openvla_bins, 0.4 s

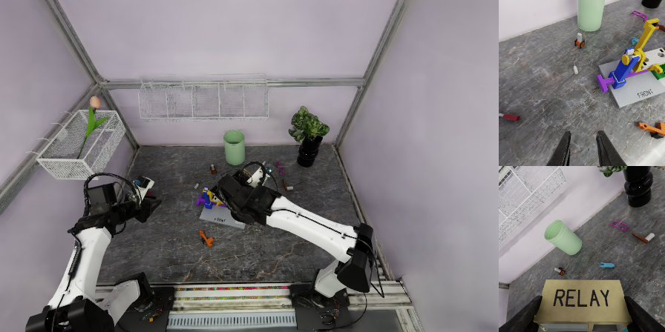R 2 48 722, 10 -37 92, 78 61 15, 80. L -348 130 787, 41 -14 90, 85 41 -33, 23. Camera 878, 0 -63 -77

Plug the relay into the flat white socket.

86 138 139 136 144 97 107 128 128 128 128 128 128 67
